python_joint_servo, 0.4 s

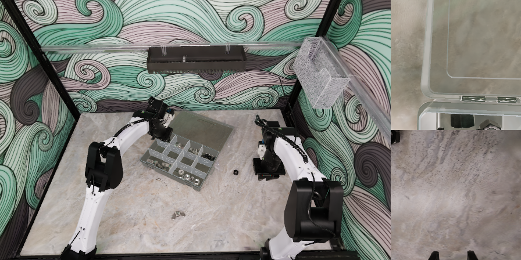R joints -2 92 72 -71 0 -1, 273 -317 117, -1 1 -100, -3 -100 -1, 25. L joints -22 145 129 -50 0 5, 544 76 46, 39 -16 -91, -46 -89 -4, 29. Camera -131 -66 881, 65 0 -76, -2 -100 -2
right.servo_j([-0.033, 1.603, 1.255, -1.246, -0.005, -0.017])
right.gripper.move(0.025)
left.servo_j([-0.383, 2.525, 2.250, -0.868, -0.002, 0.090])
left.gripper.move(0.029)

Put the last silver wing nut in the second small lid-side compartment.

right.gripper.move(0.024)
left.servo_j([-0.427, 2.333, 2.155, -0.965, -0.014, 0.155])
left.gripper.move(0.041)
